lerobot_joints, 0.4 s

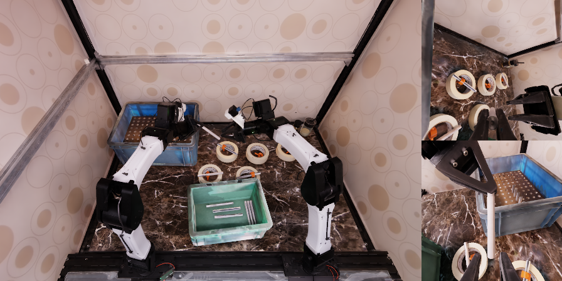R joints 21 118 109 -33 -52 -31, 449 4 251, 15 90 -41, 98 -19 -7, 20. L joints -13 99 89 -22 33 -42, 467 109 274, 58 -68 -45, -11 -61 79, 11. Camera -126 66 886, 64 0 -77, -1 -100 0
{"right_j1.pos": 20.8, "right_j2.pos": 118.3, "right_j3.pos": 109.4, "right_j4.pos": -33.1, "right_j5.pos": -52.4, "right_j6.pos": -31.3, "right_grip.pos": 22, "left_j1.pos": -12.6, "left_j2.pos": 99.3, "left_j3.pos": 88.9, "left_j4.pos": -21.6, "left_j5.pos": 32.7, "left_j6.pos": -42.2, "left_grip.pos": 12}

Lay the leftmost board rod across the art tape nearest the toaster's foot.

{"right_j1.pos": 20.8, "right_j2.pos": 118.6, "right_j3.pos": 109.2, "right_j4.pos": -33.3, "right_j5.pos": -52.4, "right_j6.pos": -31.7, "right_grip.pos": 22, "left_j1.pos": -12.6, "left_j2.pos": 99.7, "left_j3.pos": 89.1, "left_j4.pos": -22.0, "left_j5.pos": 32.5, "left_j6.pos": -42.2, "left_grip.pos": 0}
